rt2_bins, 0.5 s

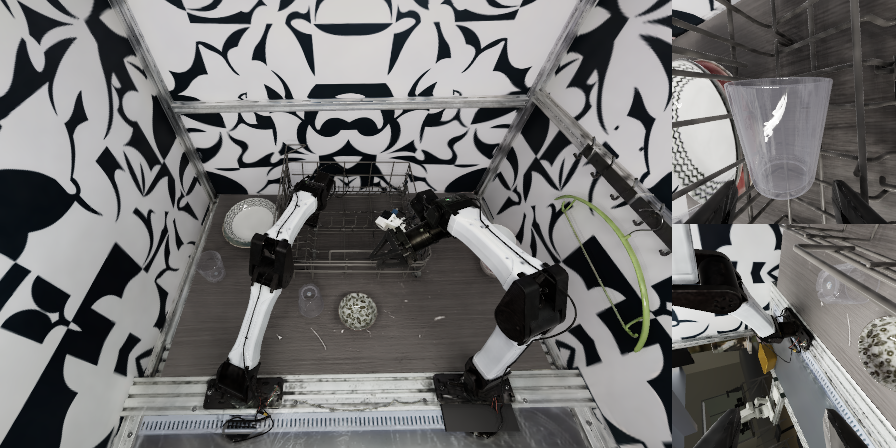R 253 -52 265, -27 86 -43, 14 -41 -90, 50. L 537 194 103, 38 45 -81, -8 -85 -51, 61. Camera -129 63 888, 63 -1 -78, -2 -100 0

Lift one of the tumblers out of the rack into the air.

0 128 128 128 128 128 128 107 130 131 123 128 128 128 76
